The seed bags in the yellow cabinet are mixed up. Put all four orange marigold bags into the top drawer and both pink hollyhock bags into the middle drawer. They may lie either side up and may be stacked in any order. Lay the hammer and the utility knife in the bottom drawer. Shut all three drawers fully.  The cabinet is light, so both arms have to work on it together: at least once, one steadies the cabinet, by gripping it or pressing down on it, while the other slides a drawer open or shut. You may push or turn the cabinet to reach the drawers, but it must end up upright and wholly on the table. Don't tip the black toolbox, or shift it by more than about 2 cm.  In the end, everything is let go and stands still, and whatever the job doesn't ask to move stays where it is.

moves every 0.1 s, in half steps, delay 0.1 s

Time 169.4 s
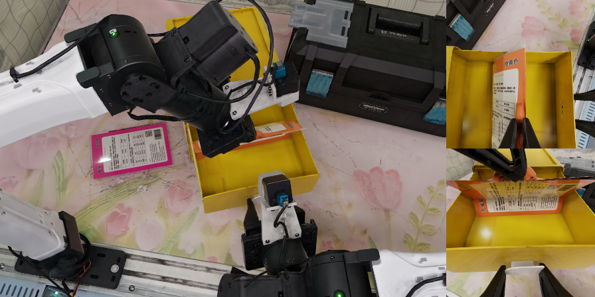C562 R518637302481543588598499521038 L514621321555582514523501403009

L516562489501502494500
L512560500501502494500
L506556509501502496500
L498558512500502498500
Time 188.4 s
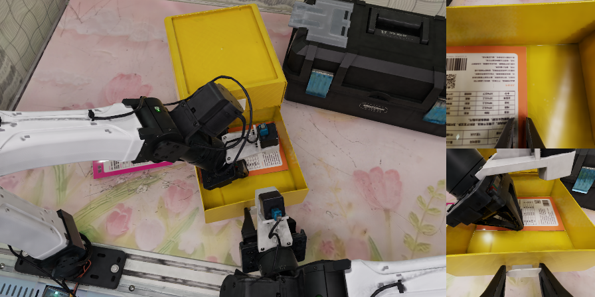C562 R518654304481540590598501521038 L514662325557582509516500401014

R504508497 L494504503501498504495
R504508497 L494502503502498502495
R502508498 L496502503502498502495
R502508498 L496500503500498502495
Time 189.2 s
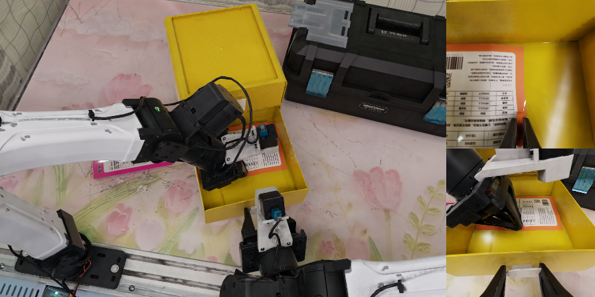C562 R518654304481540590598501521038 L513662325556582509516500401009

R502508498
R502508498
R502508498
R502508498
R502508498
R502508498 L499466494498498500500
R502508498 L496432488
R502508498 L496398490
R502508498 L497374492499494496500
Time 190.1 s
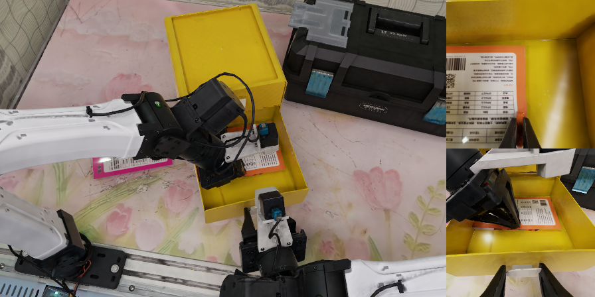C562 R518654304481540590598501521038 L512661324553584508516499401009

R502508498 L493366495499494494500
R502508498 L495366493499494494500
R502508498 L494368491499494494500
R502508498 L496368488499494494500
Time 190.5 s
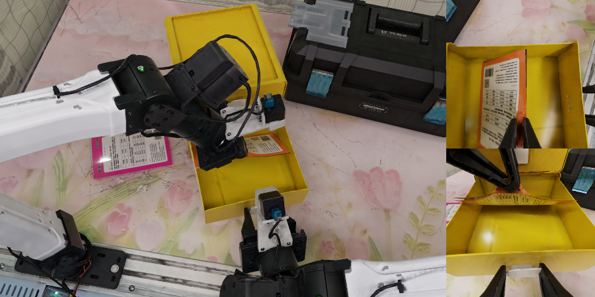C562 R518654304481540590598501521038 L512642325553584510518501402009

R502508498 L496370490501494492500
R502508498 L497374494503496493500
R502508498 L494382499511498490500
R502508498 L492382501518500489500
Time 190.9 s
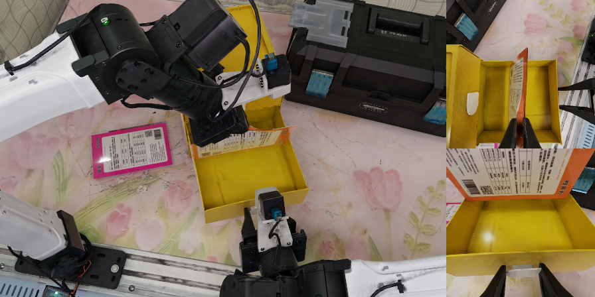C562 R518654304481540590598501521038 L511619325555583514521504402009

R502508498 L488382500524502486500
R502508498 L490374502528504483500
R502508498 L493378517532508483500
R502508498 L495382533536510482500
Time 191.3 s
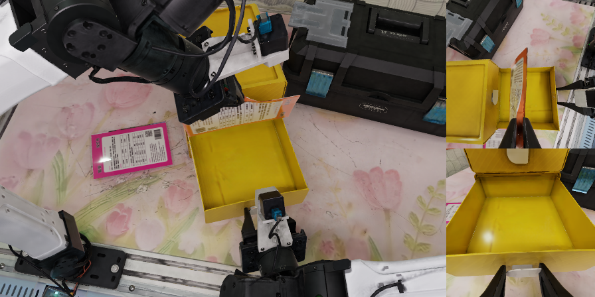C562 R518654304481540590598501521038 L509603325557579522521512403009

R502508498 L494416566535510488500
R502508498 L491444593534508495500
R502508498 L488470611532506497500
R502508498 L494478612530508497500
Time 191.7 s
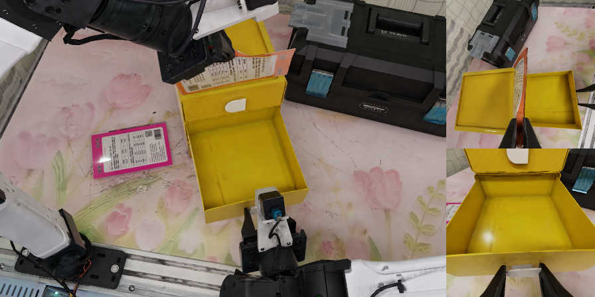C562 R518654304481540590598501521038 L505590334560573533520527406009

R502508498498498498525 L496478602527508494500
R502508498498498498525 L501472597525504490500
R504504499499500496517 L513464565520506485500
R503492506506502499500 L522458535517508481500
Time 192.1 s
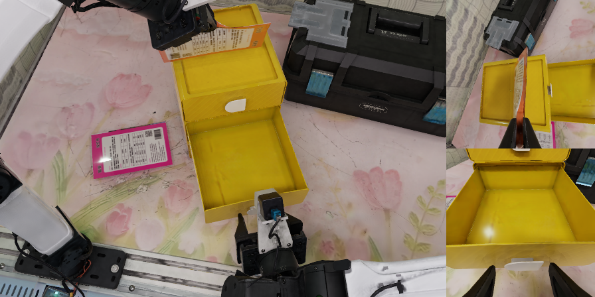C562 R518657303480544587597501522061 L499594351552575540519536409009

R501488508508502499500 L529454514515510479500
R499486506508502501500 L528452508515508479500
R499486506508502501500 L526454510513506480500
R499486506508502501500 L524454510513506480500
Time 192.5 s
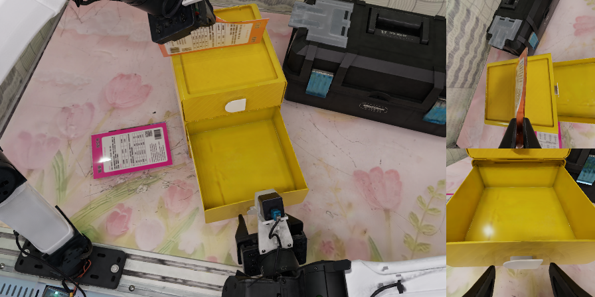C562 R519657303480545587597500522062 L499595354552575541518538409009

R499488506506502501500 L522458509511504480500
R499492504 L517468507510502484500
R498494502 L509476507506500489500
L503484504505500493500
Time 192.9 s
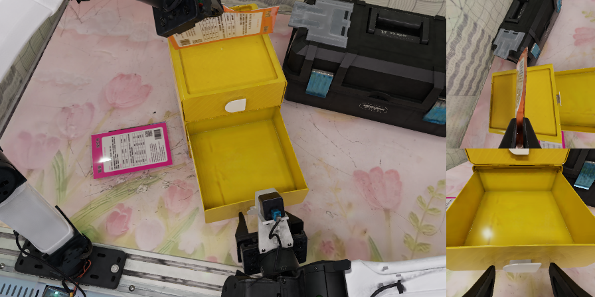C562 R519656304480543588598500522062 L501591355557570542518540410009

L498490500
L496494499
L493498497
L496500499
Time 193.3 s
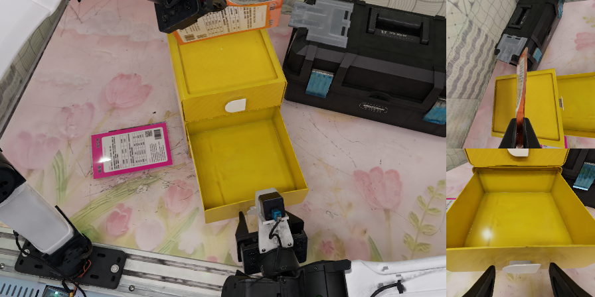C562 R519656304481542589598500522062 L502589355560567543519541411009

L496504499
L498508500
L500508500
L500508500
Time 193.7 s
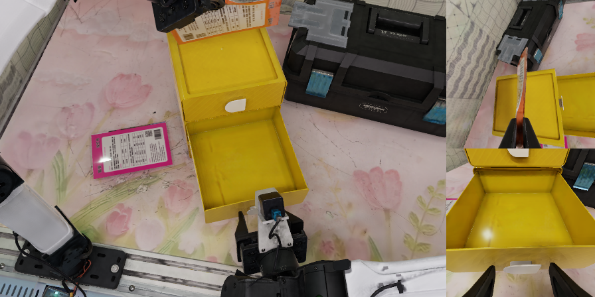C562 R519656304480542589598500522062 L502588355560567544519542411009

L500508500
L500508500
L500506500
L500504500
hold
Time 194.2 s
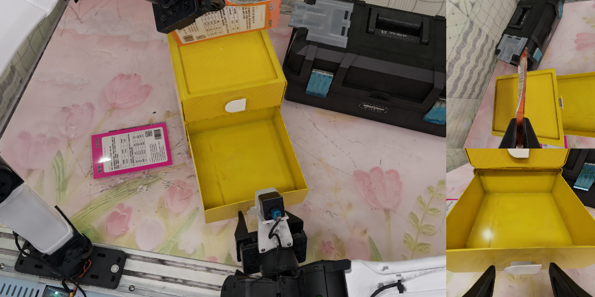C562 R519656304480542589598500522062 L502589355560567544519541411009

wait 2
R484496517500494500500
R469492531500490500500
R460490563500488502500
R457492586501488504500
R458498602500488502500
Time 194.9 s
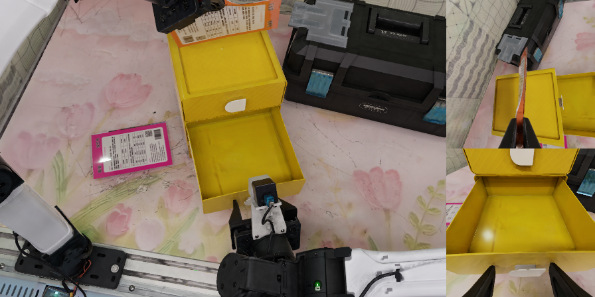C562 R516654311480542589598500522062 L502589355560567544519541411009

R458502604500486502500
R456502606500486502500
R452496607501486506500
R451486599501488508500
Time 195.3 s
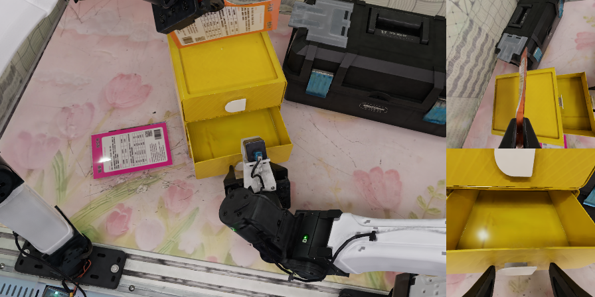C562 R514657329484544588598496520062 L502589355559567544519541411009

R454484589504490510500
R461486573504492510500
R468486566504494510500
R474486543502494510500
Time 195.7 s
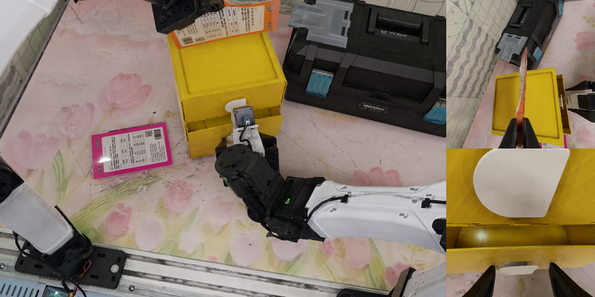C562 R511657343484545588598496520062 L502589355559567544519541411009

R478486524504492510500
R481486509504492510500
R483488505503494508500
R485490505501494508500
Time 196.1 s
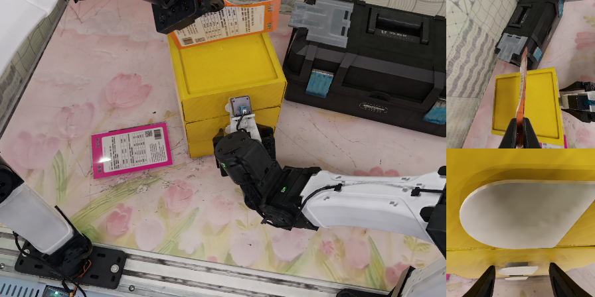C562 R510657347484544588598496520062 L502589355559567544519541411009

R486490504501494508500
R486492504501496508500
R490492504503498506500
R494494501
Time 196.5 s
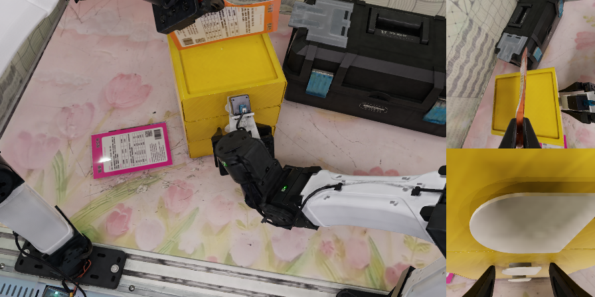C562 R509656347481544588598498522062 L502589355559568544519541411009

R496496501
R496496501
R496496501
R496496501
R496496501
R496496501
hold
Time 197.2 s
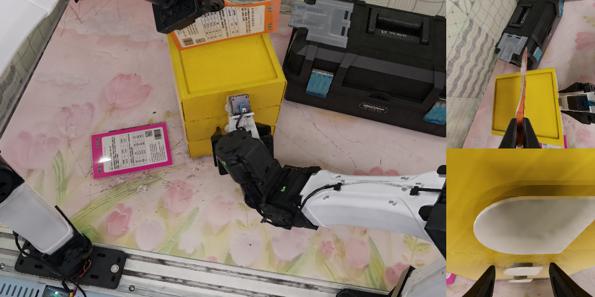C562 R508656347481543588598499522062 L502589355559567544519541411009

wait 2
R507498483498500498500
R516498463497500496500
R519470465495500495500
R525446468494502491500
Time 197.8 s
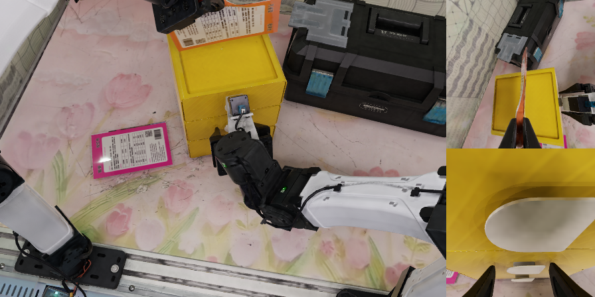C562 R507655346479543588597500523062 L502589355559567544519541411009

R528422483494504491500
R523412490497506494500
R522436496495506493500
R523466502494506491500
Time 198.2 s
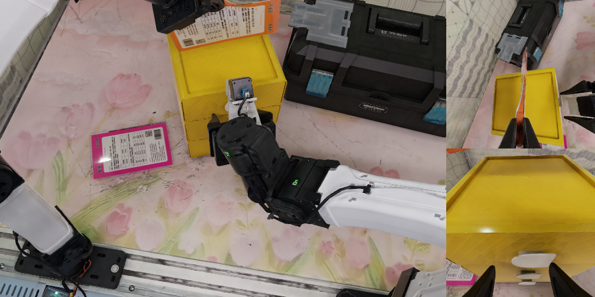C562 R506639345476539589597504524062 L502589355559567544519541411009

R524500498492506487500
R525516494492504485500
R525518492492504485500
R523518492492504487500
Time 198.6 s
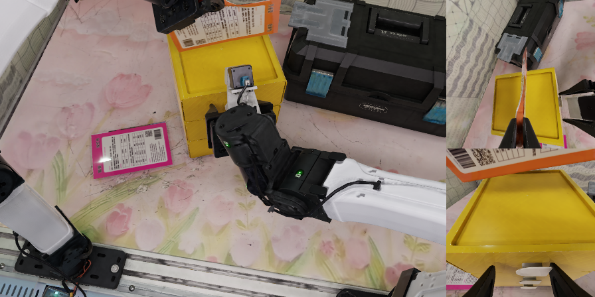C562 R506635346476539589597504524062 L502589355559567544519541411009

R523516492492504489500
R523514494492504489500
R521512495494504491500
R519508495495504493500
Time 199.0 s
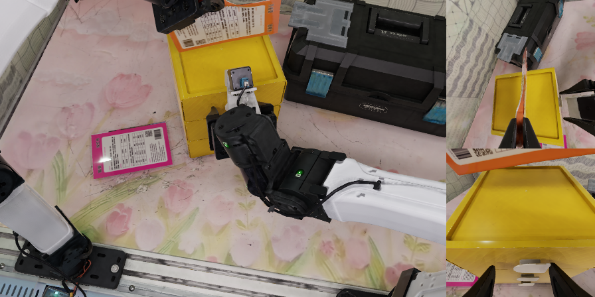C562 R506636345477540589597502524062 L502589355559567544519541411009

R514502496497504496500
R510498498
R506498501
hold
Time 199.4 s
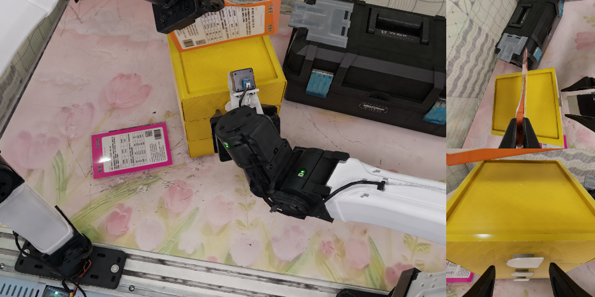C562 R509637345480543588597499523062 L502589355559567544519541411009

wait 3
R497498505
R495498509
R494498515500498500495
R493500517500498500495
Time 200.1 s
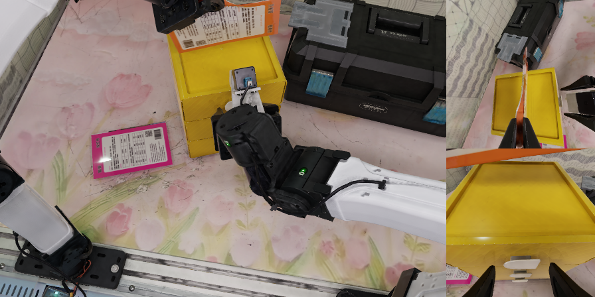C562 R509637345481543588598500522061 L502589355559567544519541411009

R490506516500496498494
R488512514
R485516510497494496471
R483516507497494496472
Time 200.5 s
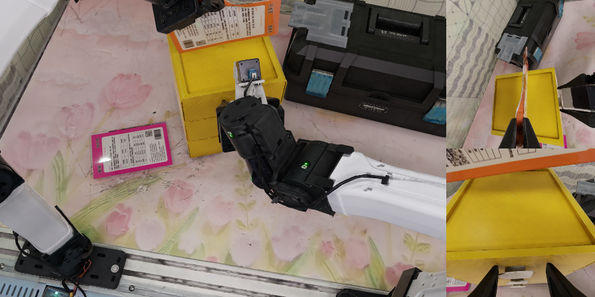C562 R510635347481542589598501521049 L502589355559567544519541411009

R491518508499498496485
R493518507499498494490
R493518507499498494490
R493518507499498494490
R493518507
R493518507
R493518507
R493518507
R493518507
R493518507
R493518507
R502520486499500494490
R511522466499502494490
R517522445499504494490
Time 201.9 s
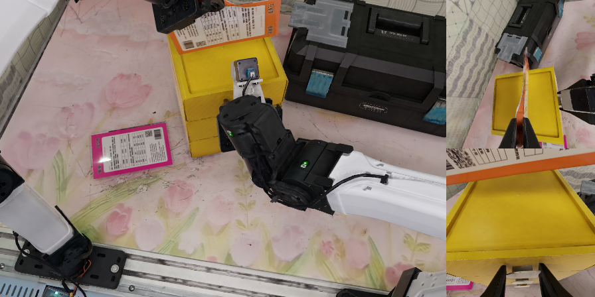C562 R509635347480542588598502522038 L502589355559567544519541411009

R527524427499504492490
R528524423497506492490
R528524425499506492490
R529526426499506492490
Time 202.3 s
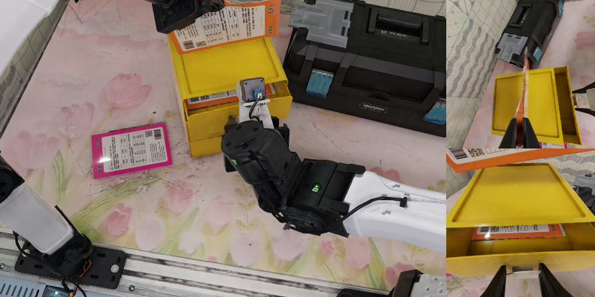C562 R511635337480542589598502521038 L502589355559567544519541411009

R531526426499504492490
R531526426499504492490 L504504485489480496500
R531526426499506492490 L507510468480462491500
R533526428499506492490 L514514447474452490500
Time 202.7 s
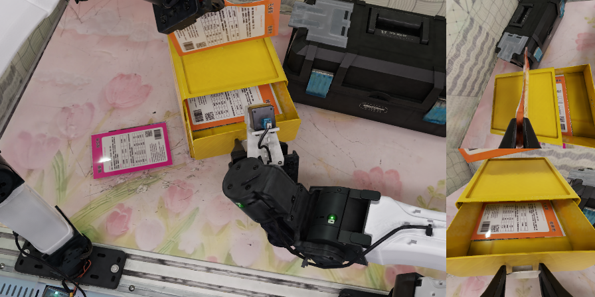C562 R514635326480542589598502521038 L502589354559568545523539411009

R533526428499506492490 L512518433472448490500
R535528428499506492490 L503518431472446490500
R537526427499506492490 L499520431472446490500
R525524429499502494490 L497520434472446490500
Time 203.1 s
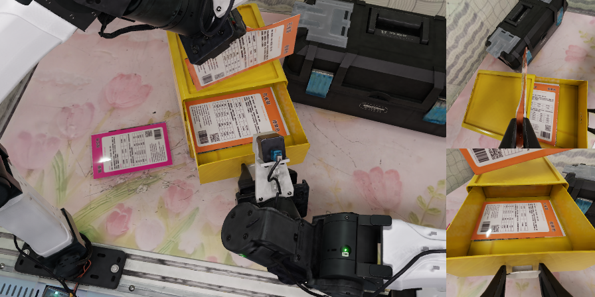C562 R517635314480541589598502521038 L509591343554571545540526412009

R515522431499498494490 L498520436472446490500
R511522454499498494490 L506514436476454492500
R506522473497498492490 L514510439481464493500
R502522486497498492490 L508510464488474498500
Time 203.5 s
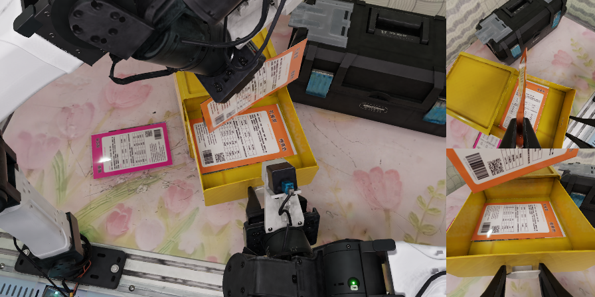C562 R519635306480540589598502521038 L512592332551573545555513418009

R500522490497498492490 L496512488494480501500
R499522492497498492490 L485510507499484504500
R499522492497498492490 L483504509503490504500
R499522494497498492490 L485504508503492506500
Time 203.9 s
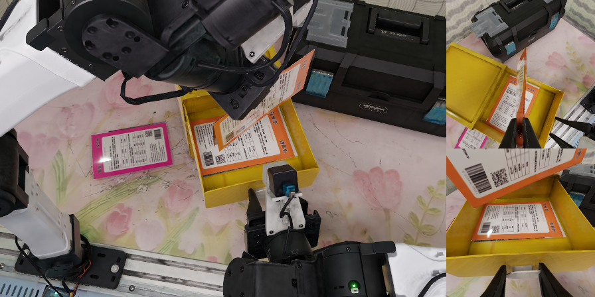C562 R519635305480540589598502521038 L515593326549575545562506422009

R499520494497498492490 L487504506503494506500
R501520496495498493490 L489504506503496504500
R501520496495498493490 L492502503
R501518496495498493490 L496502503
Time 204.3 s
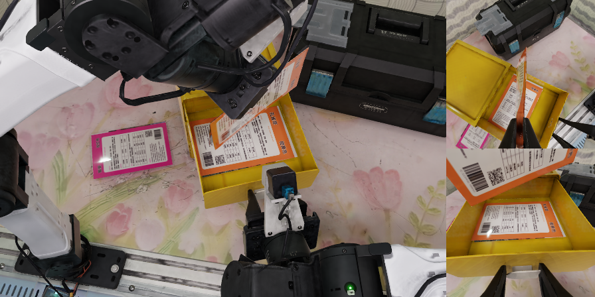C562 R519635305480539590598502521038 L514593327547575547564508424009

R501518496495498493490
R501520496495496493490
R503520495495496493490
R503520495495496493490
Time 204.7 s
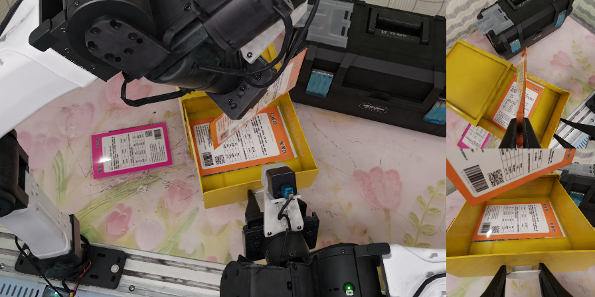C562 R518635305481540590598502520038 L514594327546575547565508424009

R501520496495496493490 L498496498
R503520495495496493490 L500494498
R503520495495496493490 L500494498
R503520495495496493490 L502496500
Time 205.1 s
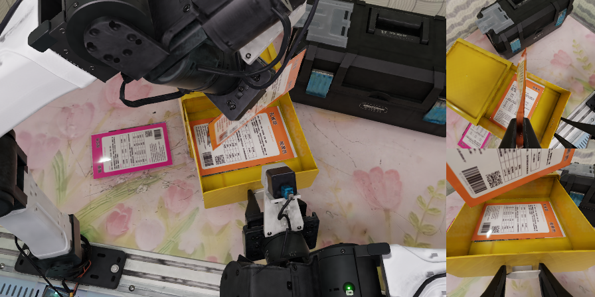C562 R518635305481540590598502520038 L513594327546575547565509424009

R503520495495496493490
R503520495495496493490
R503520495495496493490
R503520495495496493490
R503520495495496493490
R501520496495496493490
R503520495495496493490
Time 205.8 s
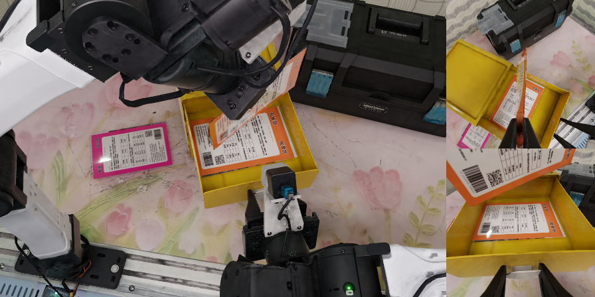C562 R518635305481539590598502520038 L514594327546575547565508424009

R503520495495496493490
R503520495495496493490 L503516506488504498500
R503520495495496493490 L504532514477508496500
R503520495495496493490 L509552517476512500500
R501520496495496493490 L516564514483516505500
R503520495495496493490 L522560498489532506500
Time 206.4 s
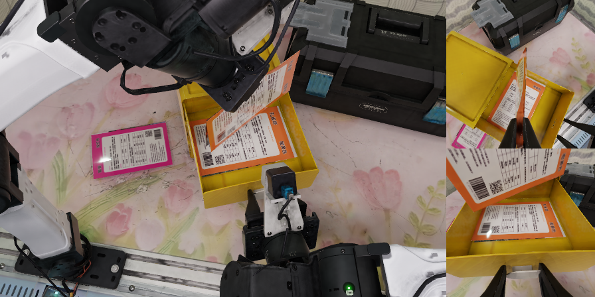C562 R518635305481539590598502520038 L513599330546579541564502423009

R503520495495496493490 L521554495493542505500
R503520495495496493490 L511538492496550501500
R503520495495496493490 L504526489500558498500
R503520495495496493490 L500520490501556496500
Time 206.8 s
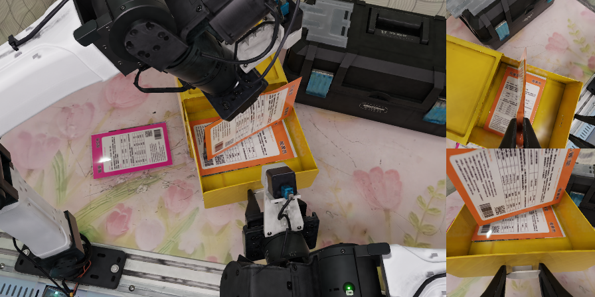C562 R518635305481539590598502520038 L514609331548583529550502414009

R503520495495496493490 L501518494501552496500
R503520495495496493490 L511526478501544494500
R503520495495496493490 L518534461499536494500
R503520495495496493490 L523544444499524494500
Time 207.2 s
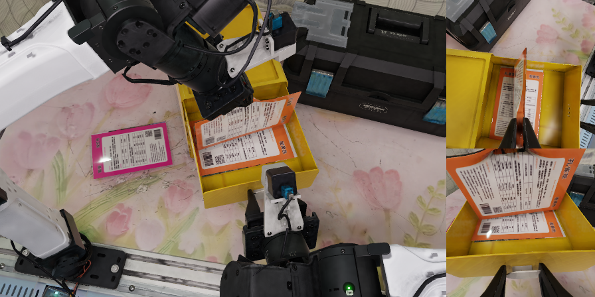C562 R518635305481539590598502520038 L512613331553583519531502405009

R503520495495496493490 L530544434499512492500
R501520496495496493490 L529556441499508492500
R503520495495496493490 L524570460499504494500
R503520495495496493490 L516578489
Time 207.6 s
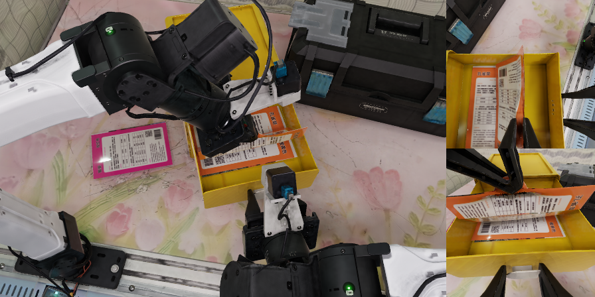C562 R518635305481539590598502520038 L514622320556582513521501402009

R503520495495496493490 L515576504499498496500
R503520495495496493490 L506568511499498496500
R503520495495496493490 L499566516498498500500
R503520495495496493490 L498542514
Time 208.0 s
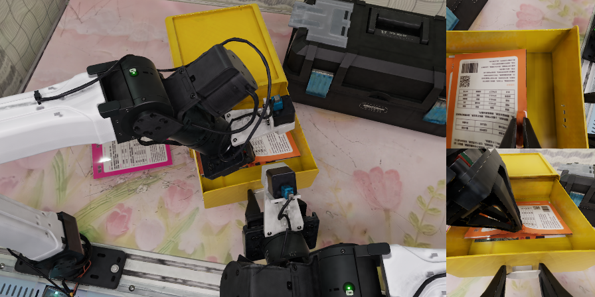C562 R518635305481539590598502520038 L514636319554583513521501402009

R503520495495496493490 L504518510
R501520496495496493490 L507504503
R503520495495496493490 L504504499
R503520495495496493525 L502506498496502499517
